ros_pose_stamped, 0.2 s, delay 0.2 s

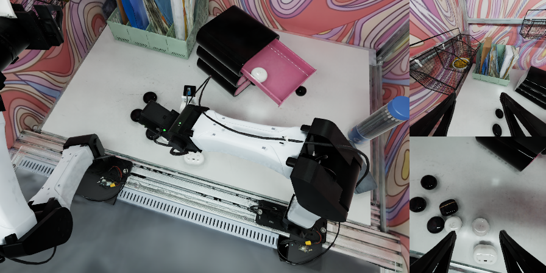R 167 54 99, 53 13 -84, 19 -98 -3, 70. L 198 362 387, 93 23 -27, 24 -97 0, 72. Camera -96 -66 696, 38 10 -92, 28 -96 0
right_pose: {position: {x: 0.1674, y: 0.0535, z: 0.0988}, orientation: {x: -0.954, y: -0.088, z: -0.283, w: 0.040}}
right_gripper: {position: 0.0698}
left_pose: {position: {x: 0.1982, y: 0.3622, z: 0.3868}, orientation: {x: -0.792, y: -0.098, z: -0.598, w: 0.072}}
left_gripper: {position: 0.0716}

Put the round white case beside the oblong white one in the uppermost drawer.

right_pose: {position: {x: 0.1663, y: 0.0481, z: 0.0753}, orientation: {x: -0.953, y: -0.091, z: -0.290, w: 0.022}}
right_gripper: {position: 0.0711}
left_pose: {position: {x: 0.1982, y: 0.3622, z: 0.3868}, orientation: {x: -0.792, y: -0.099, z: -0.598, w: 0.073}}
left_gripper: {position: 0.0717}
